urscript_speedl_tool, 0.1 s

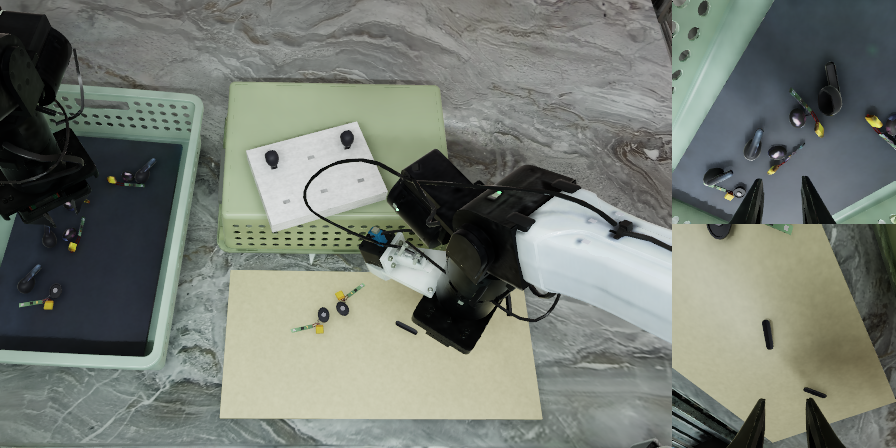R 162 656 202, 2 100 -3, 55 1 83, 30. L -280 652 325, -6 100 -2, 81 6 59, 27. Camera 712, 5 90 44, 100 -6 0

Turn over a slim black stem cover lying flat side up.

speedl(in_tool([0.034, -0.025, 0.081, 0.01, -0.05, -0.23]), a=5) # right
rq_move(174) # right
speedl(in_tool([-0.041, -0.049, 0.005, -0.01, 0.03, 0.72]), a=5) # left
rq_move(180) # left
